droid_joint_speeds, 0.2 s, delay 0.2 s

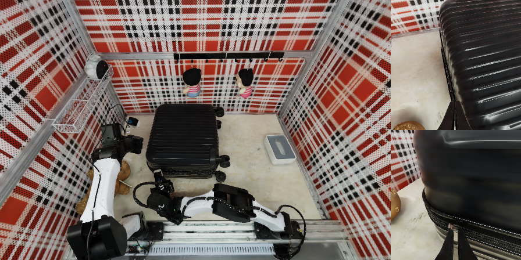R joints 82 140 90 28 64 19, 229 232 103, 95 27 -17, 28 -96 0, 8. L joints 13 66 60 -38 23 18, 338 313 250, 73 -23 -65, -28 -96 3, 0. Camera -121 55 878, 64 0 -77, -1 -100 -1

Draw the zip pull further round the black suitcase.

[0.00, 0.00, 0.00, 0.00, 0.00, 0.00, 1.00, 0.42, -0.09, -0.74, 0.86, 0.45, 0.04, 1.00]
